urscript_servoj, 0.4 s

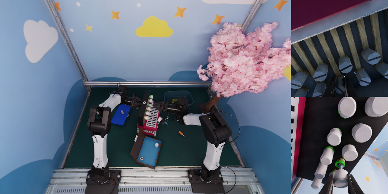R joints 21 111 56 55 -56 -114, 391 -7 198, 24 97 0, -37 9 92, 24. L joints -10 123 95 -40 83 -94, 407 61 196, -13 -99 -11, 94 -16 32, 16. Camera -131 65 903, 65 -1 -76, -1 -100 1
servoj([0.3709, 1.9424, 0.9721, 0.9618, -0.9795, -1.9854]) # right
rq_move(191) # right
servoj([-0.1707, 2.1468, 1.6636, -0.6959, 1.4410, -1.6401]) # left
rq_move(212) # left

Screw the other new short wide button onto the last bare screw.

servoj([0.3808, 1.9713, 0.9824, 1.0043, -0.9802, -1.9824]) # right
rq_move(255) # right
servoj([-0.1750, 2.1521, 1.6744, -0.7035, 1.4441, -1.6246]) # left
rq_move(232) # left
